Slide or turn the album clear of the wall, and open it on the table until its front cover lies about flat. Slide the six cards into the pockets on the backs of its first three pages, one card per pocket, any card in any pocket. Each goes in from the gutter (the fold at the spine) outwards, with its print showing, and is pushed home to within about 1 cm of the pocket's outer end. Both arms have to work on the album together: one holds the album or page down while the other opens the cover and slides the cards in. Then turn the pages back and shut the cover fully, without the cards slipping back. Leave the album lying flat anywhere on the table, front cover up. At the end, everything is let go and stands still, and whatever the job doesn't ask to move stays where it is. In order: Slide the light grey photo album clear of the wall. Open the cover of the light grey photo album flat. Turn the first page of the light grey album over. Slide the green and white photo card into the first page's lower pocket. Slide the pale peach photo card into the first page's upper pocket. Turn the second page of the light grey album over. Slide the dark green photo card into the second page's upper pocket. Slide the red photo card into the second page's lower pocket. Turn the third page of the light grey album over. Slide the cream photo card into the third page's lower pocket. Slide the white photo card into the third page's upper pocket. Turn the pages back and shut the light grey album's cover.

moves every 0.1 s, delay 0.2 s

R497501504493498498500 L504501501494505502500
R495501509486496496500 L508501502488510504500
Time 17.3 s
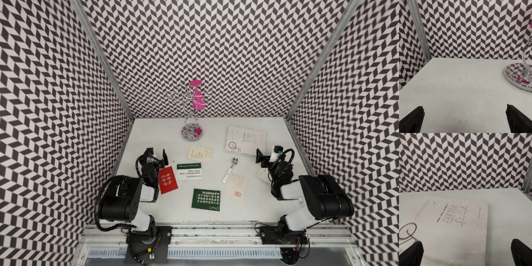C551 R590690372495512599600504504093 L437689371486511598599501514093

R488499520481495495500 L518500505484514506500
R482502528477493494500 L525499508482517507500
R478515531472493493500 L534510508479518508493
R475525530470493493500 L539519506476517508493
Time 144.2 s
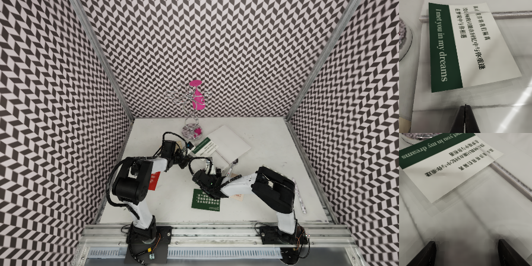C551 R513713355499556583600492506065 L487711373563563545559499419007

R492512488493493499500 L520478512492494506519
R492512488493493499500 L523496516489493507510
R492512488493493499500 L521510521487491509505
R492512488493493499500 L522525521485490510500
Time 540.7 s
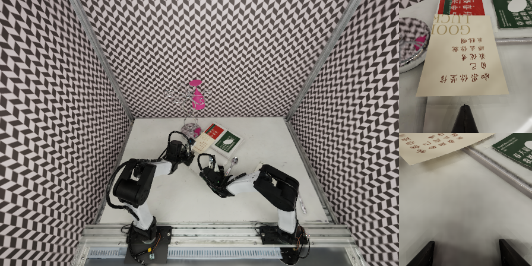C551 R516715359491557582599493515065 L489708378550560562577501437000

R506515493494499497500 L498504499497498500500
R506515493494499497500 L499503499
R506515493494499497500
R506515493494499497500
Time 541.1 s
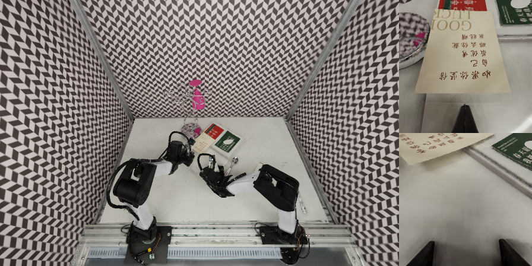C551 R516715359491557582599493515065 L489710378549562562578500438000

R506515493494499497500
R506515493494499496500
R506515493494499497500 L503499502
R506515493494499497500 L506499503
R506515493494499497500 L507499505
R506515493494499497500 L507499506
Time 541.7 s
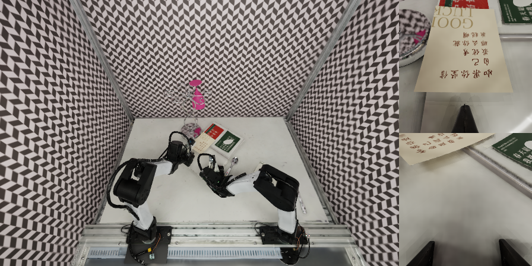C551 R516715359491557582599493515065 L489710378549562561579499439000

R506515493494499497500 L505500506
R506515493494499497500 L505500506
R506515493494499497500 L505501506
R506515493494499497500 L505501506
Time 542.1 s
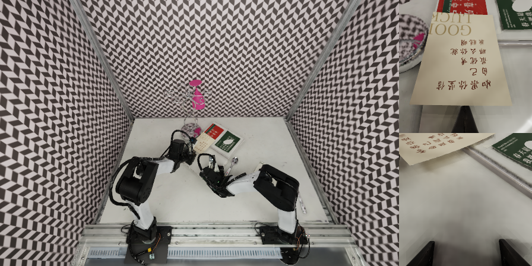C551 R516715359491557582599493515065 L491710380549562561579499438000

R506515493494499496500 L506500507
R506515493494499497500 L506500508
R506515493494499497500 L506499508
R506515493494499497500 L506500507
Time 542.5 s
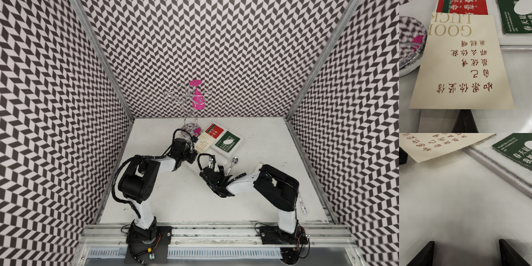C551 R516715359491557582599493515065 L493710382549562561579499438000

R506515493494499497500 L505500506
R506515493494499497500 L506501506
R506515493494499497500 L504501505
R506515493494499497500 L502501503
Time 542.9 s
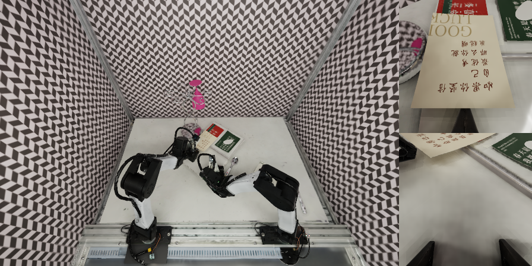C551 R516715359491557582599493515065 L495710385549562561579499438000

R506515493494499497500 L501500501
R506515493494499497500
R506515493494499497500
R506515493494499497500
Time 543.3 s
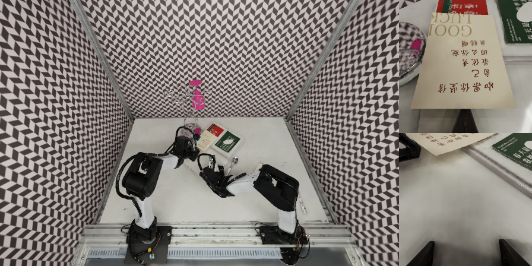C551 R516715359491557582599493515065 L496710386549562561579499438000

R506515493494499497500
R506515493494499497500
R506515493494499497500
R506515493494499497500
R506515493494499497500
R506515493494499497500
R506515493494499497500
R506515493494499497500
R506515493494499497500 L503500504
R506515493494499497500 L506500508
R506515493494499497500 L508500511
R506515493494499497500 L509500510
R506515493494499497500 L508501510
R506515493494499497500 L508501510
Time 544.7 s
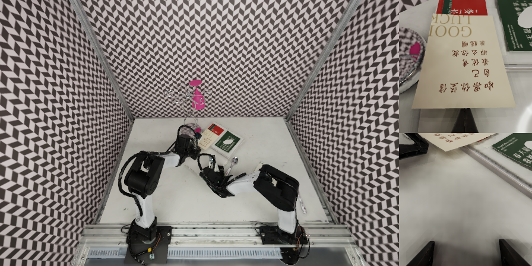C551 R516715359491557582599493515065 L498710388549562562579499438000

R506515493494499496500 L507502510
R506515493494499497500 L507502509
R506515493494499497500 L507502508
R506515493494499497500 L506502507
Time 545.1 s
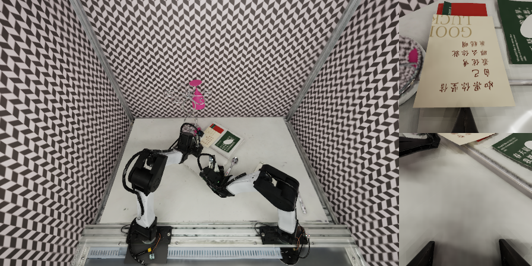C551 R516715359491557582599493515065 L501709392549562562579499438000

R506515493494499497500 L505502506
R506515493494499497500 L504502506
R506515493494499497500 L504502506
R506515493494499497500 L505502506
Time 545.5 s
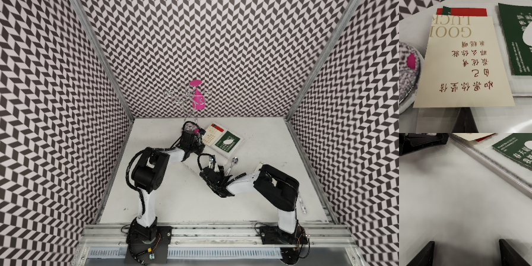C551 R516715359491557582599493515065 L504709395549562562579499438000

R506515493494499497500 L503502504
R506515493494499497500 L502503501
R506515493494499497500 L500503499
R506515493494499497500 L499502499
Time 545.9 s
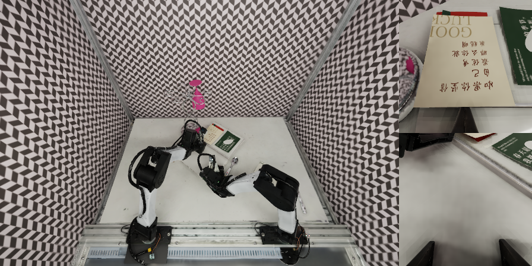C551 R516715359491557582599493515065 L505709397549562562579499438000

R506515493494499496500 L499502499
R506515493494499496500 L499502499
R506515493494499497500 L499502499
R506515493494499497500
R506515493494499497500
R506515493494499497500
R506515493494499497500
R506515493494499497500
R506515493494499497500
R506515493494499497500
R506515493494499497500 L495496495
R506515493494499497500 L490491491
R506515493494499497500 L491484491497498503500
R506515493494499497500 L493475493494496505500
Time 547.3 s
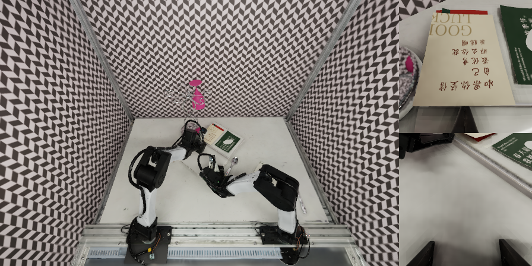C551 R516715359491557582599493515065 L505710397549563561579499438000

R506515493494499497500 L499466501493494506500
R506515493494499497500 L503462508493492507500
R506515493494499497500 L505473506490493508500
R506515493494499497500 L502491502487494510500
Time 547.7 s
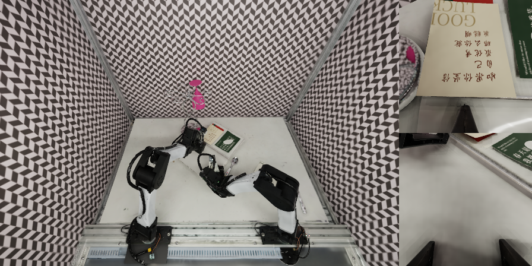C551 R516715359491557582599493515065 L504708396543569558581499442000

R506515493494499497500 L496512497487495509500
R506515493494499497500 L492526492488497508500
R506515493494499497500 L491526489491498506500
R506515493494499497500 L495517493495499503500
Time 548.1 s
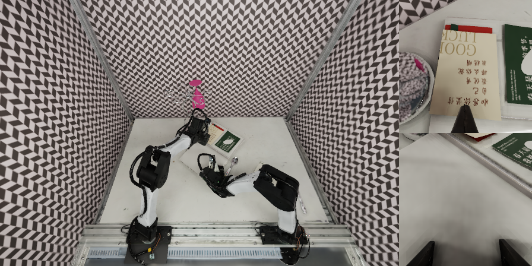C551 R516715359491557582599493515065 L507700400537575556584500445000

R506515493494499497500 L497510496
R506515493494499497500 L498508497
R506515493494499497500 L498510497
R506515493494499497500 L498512497
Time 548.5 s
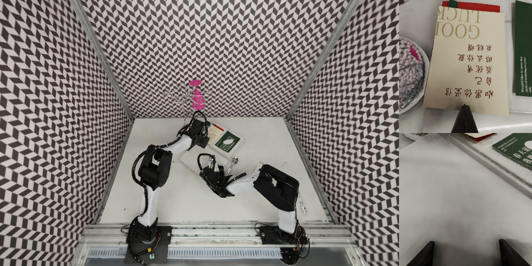C551 R516715359491557582599493515065 L506705399534579552584500446000

R506515493494499497500 L498511498
R506515493494499497500 L499509499
R506515493494499497500 L499506500
R506515493494499497500 L499504500
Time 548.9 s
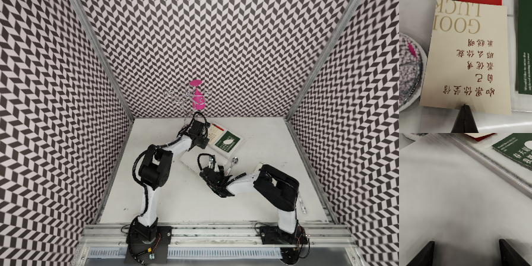C551 R516715359491557582599493515065 L506707398533580551584499446000

R506515493494499497500 L499504500
R506515493494499497500 L499504499
R506515493494499497500 L499504499
R506515493494499497500 L499504499
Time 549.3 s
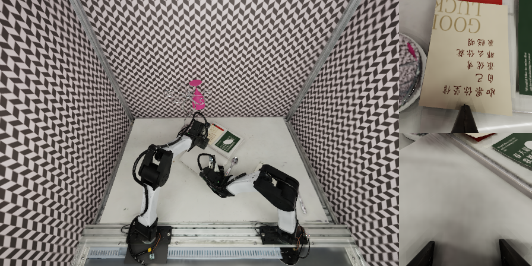C551 R516715359491557582599493515065 L506707398533579551584499446000

R506515493494499497500 L499503498
R506515493494499497500 L499502498
R506515493494499497500 L499502498
R506515493494499497500 L499502498
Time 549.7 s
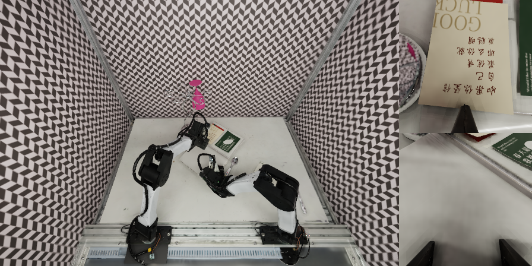C551 R516715359491557582599493515065 L506707398534579552584499446000

R506515493494499497500 L499502498
R506515493494499497500 L499502498
R506515493494499497500 L498502498
R506515493494499497500 L499502498
R506515493494499497500 L499502498
R506515493494499497500 L499502498
R506515493494499497500 L500500501
R506515493494499497500 L500498503
R506515493494499497500 L502499504
R506515493494499496500 L503499506
R506515493494499497500 L505500508
R506515493494499497500 L507500509
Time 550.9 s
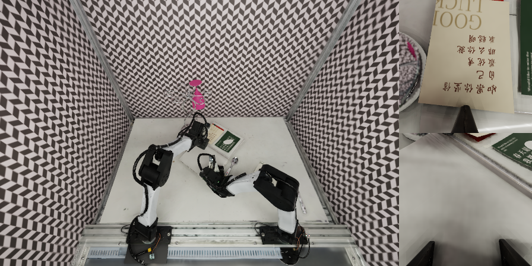C551 R516715359491557582599493515065 L506708398533579551584500446000

R506515493494499497500 L505500507
R506515493494499497500 L504501506
R506515493494499497500 L504500506
R506515493494499497500 L504500506
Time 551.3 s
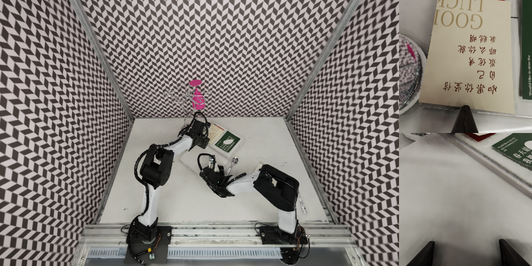C551 R516715359491557582599493515065 L506708399533580551584500446000

R506515493494499497500 L504500506
R506515493494499497500 L504500506
R506515493494499496500 L504500505
R505515493494499497500 L502501504
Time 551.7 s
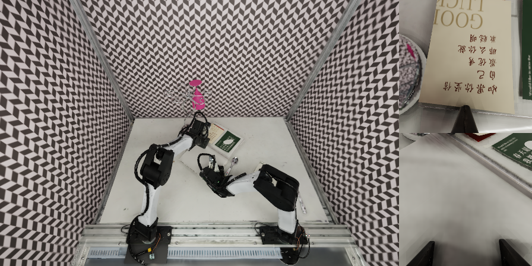C551 R516715359491557582599493515065 L506708399532580551584500446000

R505515492494499497500 L501501503
R505515492494498497500 L501501503
R505515492493498497500 L501501502
R504515492493498497500 L500501502
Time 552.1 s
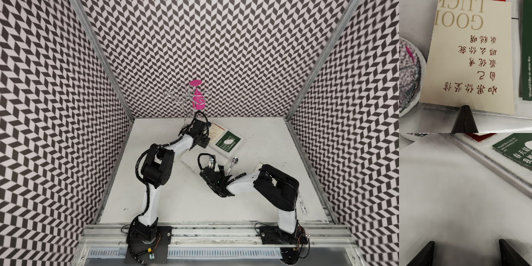C551 R517715359492556582599493514065 L507707400533580551584500446000

R504515491493498497500
R504515492493498497500
R504515492493498497500
R504515491493498497500
R504515491493498497500
R504515491493498497500
R504515491493498497500
R504515492493498497500
R504515491493498497500 L499498501501501500500
R504515491493498497500 L499494500501502500500
R504515492493498497500 L499491500
R504515492493498497500 L500487500
R504515491493498497500 L502487501
R504515491493498497500 L503487502
R504515491493498497500 L503489503
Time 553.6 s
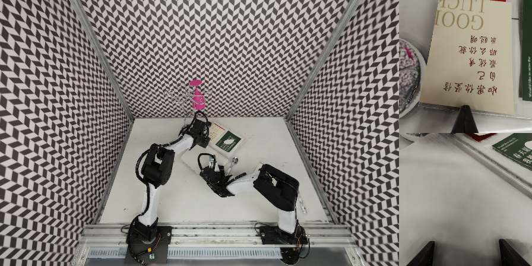C551 R517715359492556582599493514065 L507707400533580550584499446000

R504515492493498497500 L502492504
R504515492493498497500 L502495504502502499500
R504515491493498497500 L502497504503502499500
R504515491493498497500 L502497503503502499500
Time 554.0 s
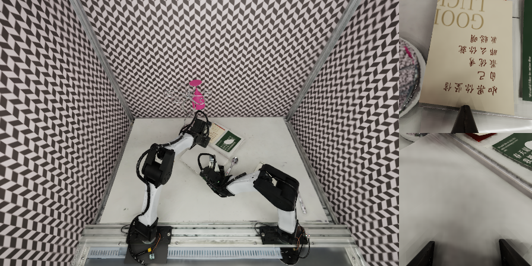C551 R517715359492556582599493514065 L507707400532581549584499446000

R504515491493498497500 L502499503503502499500
R504515491493498497500 L502501503502502499500
R504515491493498497500 L502501503502502499500
R503515491493498497500 L501501502
R503515491493498497500 L501502501
R503515491493498497500
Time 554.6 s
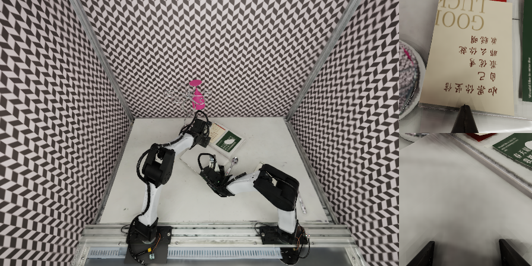C551 R517715359492556582599493514065 L508707401533580550584499446000

R503515491493498497500 L501502501
R503515491493498497500 L500502501
R503515491493498497500
R503515491493498497500
R503515491493498497500
R503515491493498497500
R503515491493498497500
R502515490493497497500 L500502499
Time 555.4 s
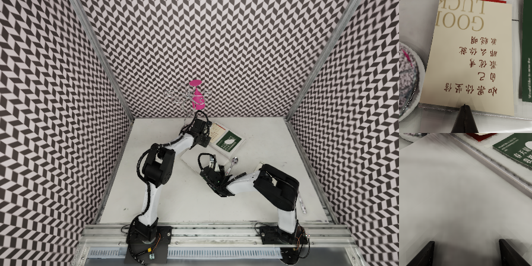C551 R517715359493556582599493514065 L508707401534579550584499445000

R502515490493497497500 L499502498
R502515490493497497500 L499502498
R502515490493497497500 L499498498
R502515490493497497500 L499494499499501501500
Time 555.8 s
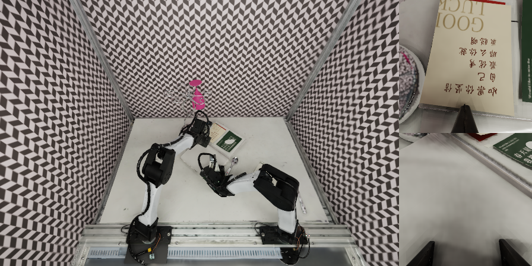C551 R517715360493556582599493514065 L509707401535579551583499444000

R502515490493497497500 L499490499
R502515490493497497500 L499486499
R502515490493497497500 L500484499
R502515490493497497500 L500482500
R502515490493497497500 L500482500
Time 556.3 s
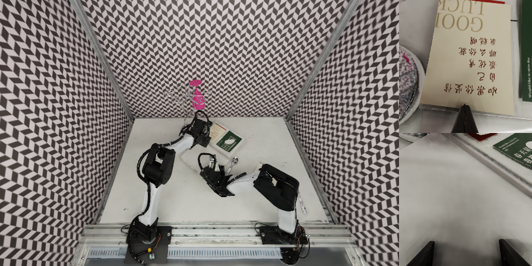C551 R517715360493556582599493514065 L509707401535579550583500444000

R502515490493497497500 L500482500
R502515490493497497500 L500482500
R502515490493497497500 L500481500
R502515490493497497500 L500482502
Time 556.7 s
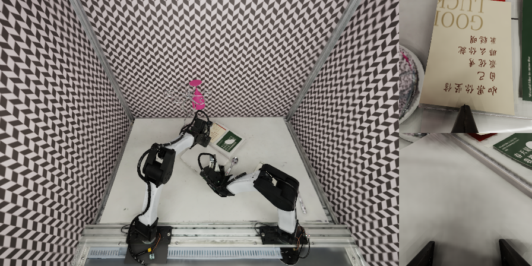C551 R517715360493556582599493514065 L509707401534580549582500443000

R502515490493497497500 L500484502
R502515490493497497500 L501486501
R502515490493498497500 L501488501
R502515490493497497500 L501489501503500498500
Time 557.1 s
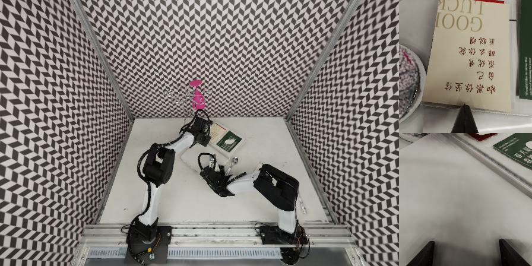C551 R517715360493556582599493514065 L508706401534581548582500443000

R502515490493497497500 L501488502503500498500
R502515490493497497500 L501489502503500498500
R502515490493497497500 L501491502
R502515490493497497500 L501496501
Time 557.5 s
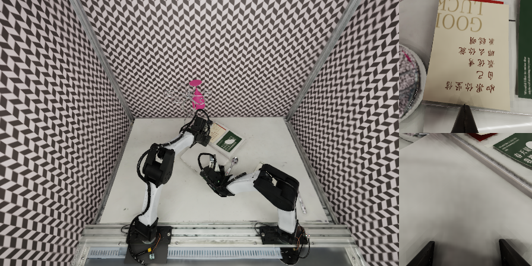C551 R517715360493556582599493514065 L508705401534581548582500443000

R502515490493497497500
R502515490493497497500 L500502500
R502515490493497497500 L500503499
R502515490493497497500 L500504499
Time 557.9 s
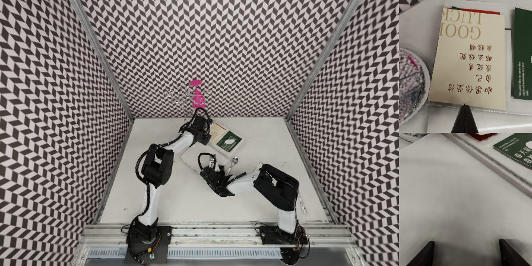C551 R517715360493556582599493514065 L509702402535579550582500443000

R502515490494497497500 L499504498
R502515490493497497500 L500503499
R502515490493497497500 L500502499
R502515490493497497500
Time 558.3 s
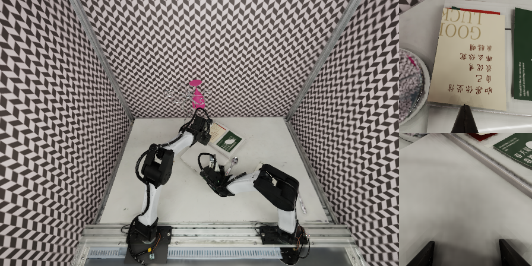C551 R517715360493556582599493514065 L509703401535579550582500443000

R502515490493497497500
R502515490493497497500 L502502502
R502515490493497497500 L504503504
R502515490493497497500 L504506504
R502515490493497497500 L504509505
R502515490493497497500 L504510505
R502515490493497497500 L503513505
R502515490493497497500 L503517504
R502515490493497497500 L502517503
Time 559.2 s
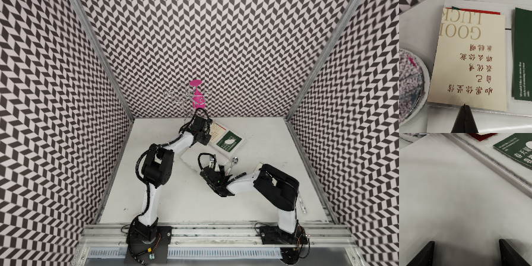C551 R517715360493556582599493514065 L509703402535579551582500443000

R502515490493497497500 L502521502
R502515490493497497500 L501525500497500502500
R502515490493497497500 L501525500497500502500
R502515490493497497500 L500526499496500502500
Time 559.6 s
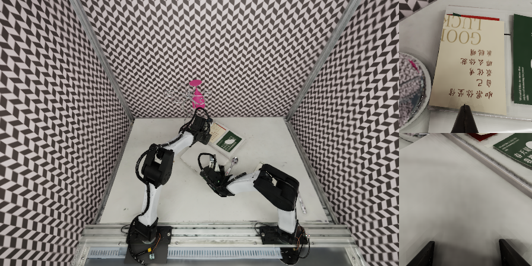C551 R517715360493556582599493514065 L509702403536577553582500443000

R502515490493497497500 L499526499496500502500
R502515490493497497500 L500525498496500502500
R502515490493497497500 L500525498496500502500
R502515490493497497500 L500524498496500502500
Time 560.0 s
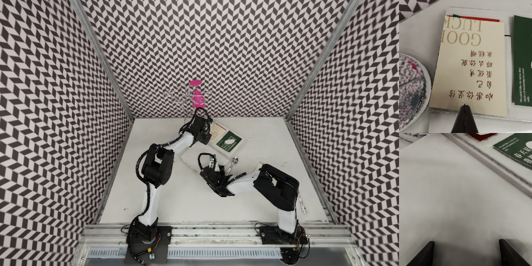C551 R517715360493556582599493514065 L510702403536577553582500443000

R502515490493497497500 L499521498496500502500
R502515490493497497500 L499513498497500502500
R502515490493497497500 L499507498
R502515490493497497500 L499507498
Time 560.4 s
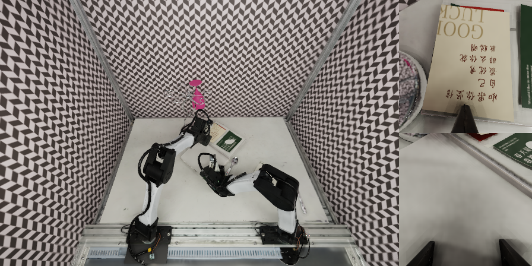C551 R517715360493556582599493514065 L510706403535578552582500443000

R502515490493497497500 L498507499
R502515490493497497500 L498507499
R502515490493497497500 L499506499
R502515490493497497500 L499506498
R502515490493497497500 L498506497
R502515490494497497500 L497506496
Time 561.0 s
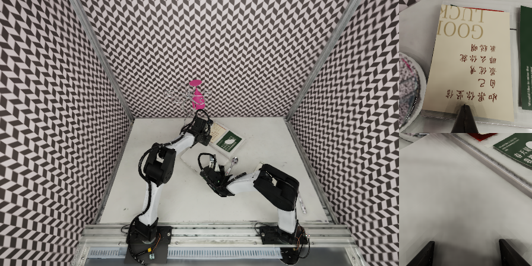C551 R517715360493556582599493514065 L510706404536578552582500443000

R502515490493497497500 L497506496
R502515490493497497500 L498506496
R502515490493497497500 L499506497
R502515490493497497500 L501507499
R502515490493497497500 L502507500
R502515490493497497500 L503507502
R502515490493497497500 L503506502
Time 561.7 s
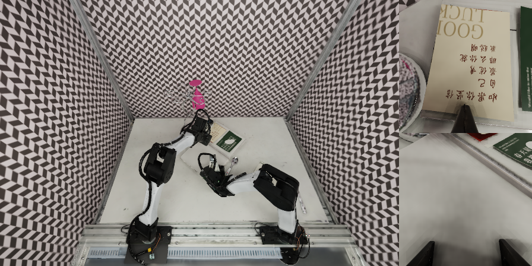C551 R517715360493556582599493514065 L510706404536578551582500443000

R502515490493497497500 L502506502
R502515490493497497500 L502506501
R502515490493497497500 L502506501
R502515490493497497500 L501507500
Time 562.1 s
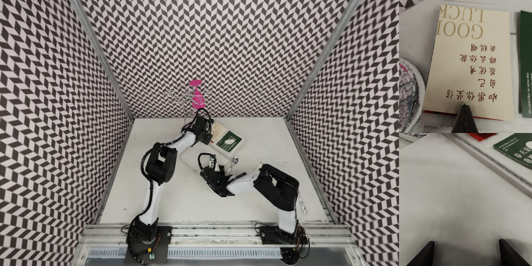C551 R517715360493556582599493514065 L512706405536578551582499443000

R502515490493497497500 L501507500
R502515490493497497500 L501506500
R502515490493497497500 L501506500
R502515490493497497500 L501506500
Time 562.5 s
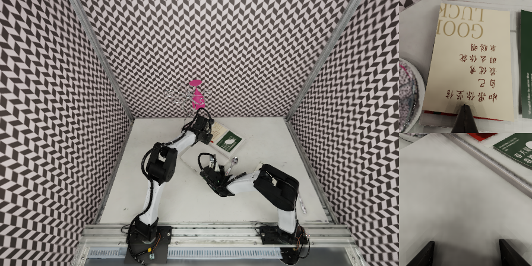C551 R517715360493556582599493514065 L512706405536579550582499443000

R502515490493497497500 L501506500
R502515490493497497500 L501506500
R502515490493497497500 L501506500
R502515490493497497500 L501506500
R502515490493497497500 L501506500
R502515490493497497500 L501507500
R502515490493497497500 L501506500
R502515490493497497500 L501506500
R502515490493497497500 L502504500
R502515490493497497500 L502501500
R502515490493497497500 L503494500501499500500
R502515490494497497500 L503487501503499499500
R502505490493497497500 L503483501504499498500
R502495490493497497500 L503480502504499498500
R505481488493497497500 L503477500506499496500
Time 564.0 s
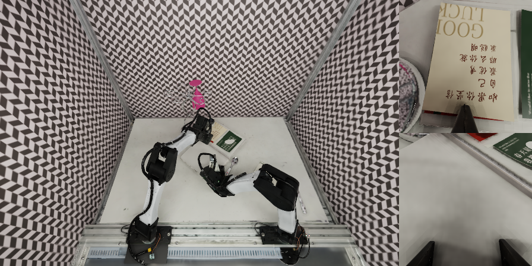C551 R517715360493556582599493514065 L512706405535579550582499443000

R508467486494497497500 L502475498508499494500
R505466490497498498500 L502475498508499494500
R505457504501494501500 L498471492509500494500
R503447518503491506500 L495466488511501492500
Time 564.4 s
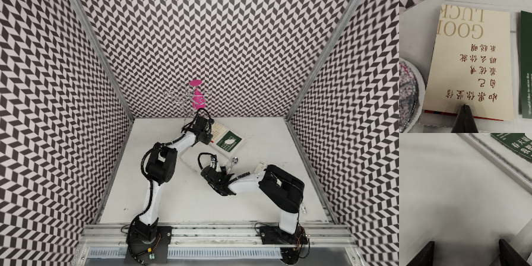C551 R521715355495564576598489516065 L511706405536578551582499443000

R503439526505489508500 L493464484511502492500
R499437537507488510485 L489460482512502491500
R493439543509487511485 L489453485516503489500
R490443547509487511492 L489437491521504486500
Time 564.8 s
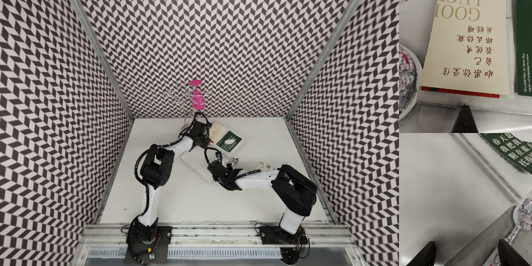C551 R529712357496571570597486521062 L508709398536578551582499443000

R482443539512489511489 L496428506523503486514
R475443529514491511489 L504428518523503487506
R478445534514491511494 L507437517521508489500
R483444546514491511500 L504447510518512491500
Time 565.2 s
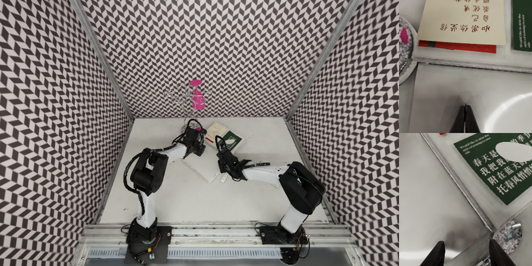C551 R535709365491575565596488527043 L502709389539577551582497443005

R483444545515493511500 L502450509516511492500
R487446549515493510500 L502448508517512492500
R487450549514491509491 L501447506517515491517
R489450558514490509491 L498448504517518491517
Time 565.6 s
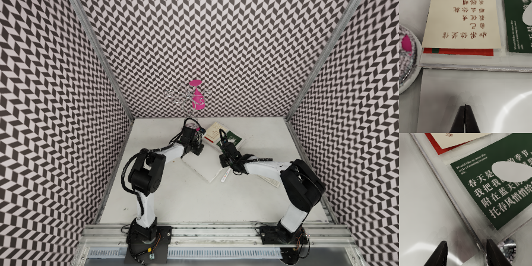C551 R535707372486576564595491531040 L501708389544574550578496437002

R490450551515493509495 L500449506517514492510
R491451550515492508500 L500451504516515492500
R489452550515491507491 L500454500516517493519
R491451559515490507491 L497455499515519493519
